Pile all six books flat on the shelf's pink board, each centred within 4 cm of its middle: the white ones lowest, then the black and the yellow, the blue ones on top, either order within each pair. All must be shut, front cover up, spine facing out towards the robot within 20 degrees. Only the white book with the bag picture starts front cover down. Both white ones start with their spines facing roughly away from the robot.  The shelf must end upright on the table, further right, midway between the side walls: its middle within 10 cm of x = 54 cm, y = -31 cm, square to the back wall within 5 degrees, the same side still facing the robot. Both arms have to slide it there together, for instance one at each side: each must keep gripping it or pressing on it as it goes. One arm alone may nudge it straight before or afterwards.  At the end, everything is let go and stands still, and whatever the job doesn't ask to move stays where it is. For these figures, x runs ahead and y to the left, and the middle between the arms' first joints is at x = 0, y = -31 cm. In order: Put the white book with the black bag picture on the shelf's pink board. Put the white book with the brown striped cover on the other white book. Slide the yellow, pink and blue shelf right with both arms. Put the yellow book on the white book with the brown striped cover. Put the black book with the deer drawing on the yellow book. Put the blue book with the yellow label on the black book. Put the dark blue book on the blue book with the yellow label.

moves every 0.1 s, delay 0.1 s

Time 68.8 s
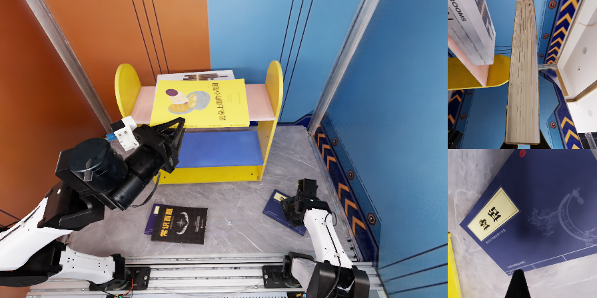C550 R563709339489593536525538411000 L478579334548495587501400493012

hold
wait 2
L497500514
L496502528
L495503545499500500490
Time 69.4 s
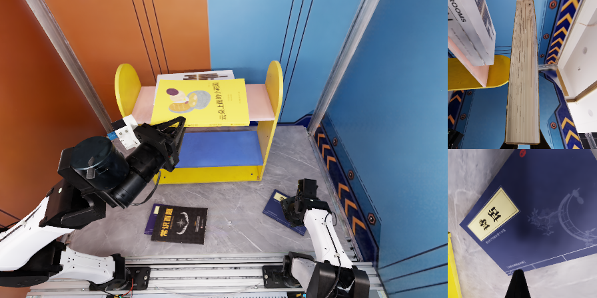C550 R563709339489593536525538411000 L477579337547495588501400493012

L499505551
L503504554498505499490
L504500552499507498490
L503494550500508497490
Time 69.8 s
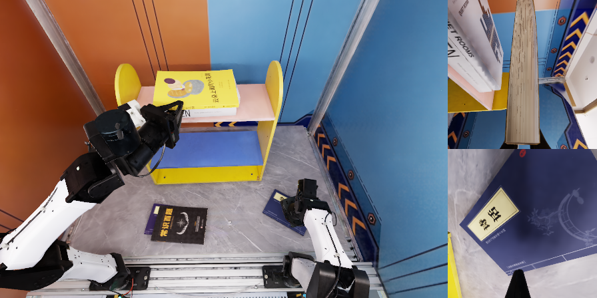C550 R563709339489593536525538411000 L473584357542499591504400497012

L501490548502508496490
L500487548503507495490
L500486548503506495490
L501485542504506495490
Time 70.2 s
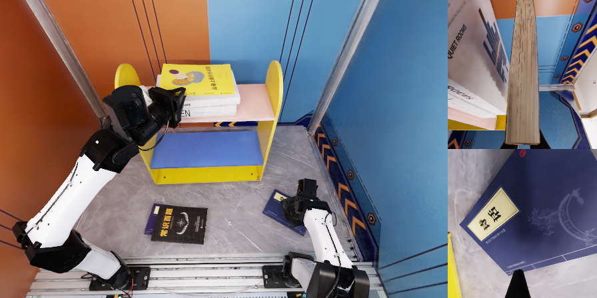C550 R563709339489593536525538411000 L472588375543504590505400502012

L501484535504505495490
L501489519503505495490
L501492507502504495490
L501498497500503495490
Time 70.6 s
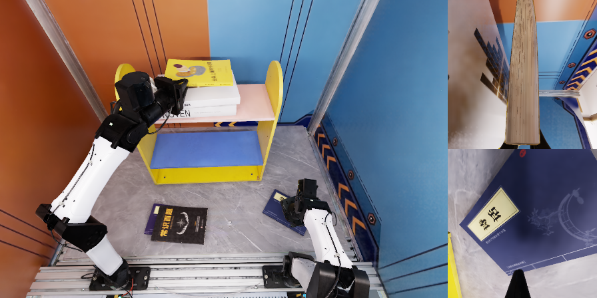C550 R563709339489593536525538411000 L471591392546507589504400505012

L500503495498502496490
L499508495497501496490
L496504493498500496490
L495499491500500497490
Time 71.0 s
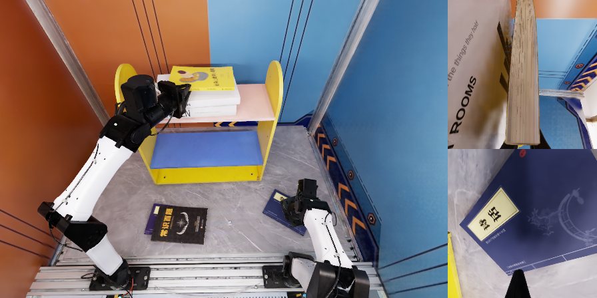C550 R563709339489593536525538411000 L473596393548510587502401510012

L495498492
L496497493
L496497493
L496496493
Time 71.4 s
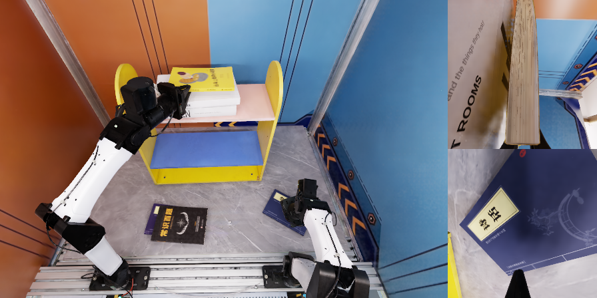C550 R563709339489593536525538411000 L472597393548509587501401510012

L496496493
L496496493
L497497495
L497497497
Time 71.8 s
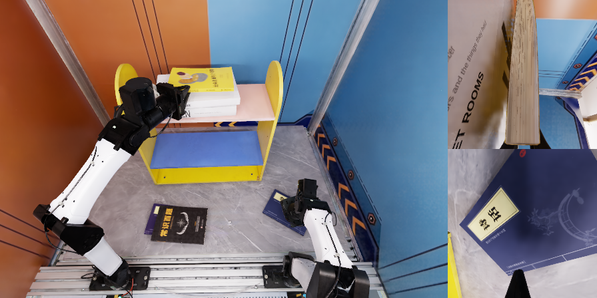C550 R563709339489593536525538411000 L472597391548509587500401511012

L498498498
L499498500
L499498500
L500498500
L500498500
L500498500
L500498500
L500498500
L500498500
L500498500
L500498500
L500498500
L500498500
L500498500
L500498500
L500498500
L499498501497500500514
L497497502494500500506
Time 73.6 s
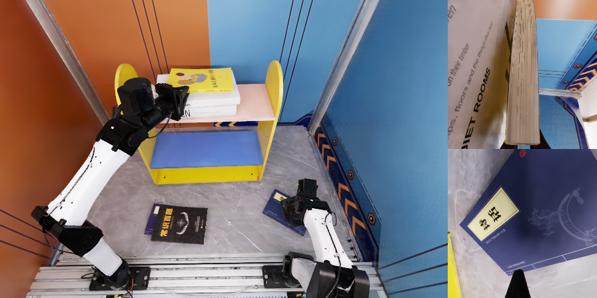C550 R563709339489592536525538411000 L472597391548510587500401511012

L496497503490500500521
L497507507485499500513
L491526467484500502509
L484540424484501504500
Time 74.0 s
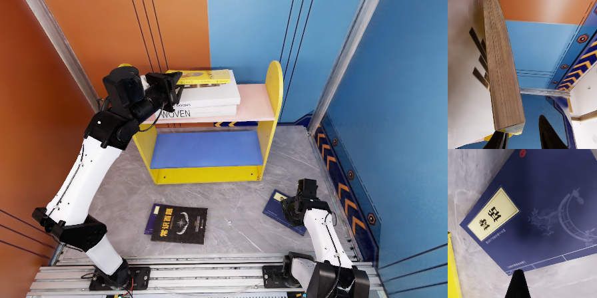C550 R563709339489592536525538411000 L468587388547507588496401510033

L480538412486500504500
L479506417495500500500
L481509449497497500500
L491546476491496505500
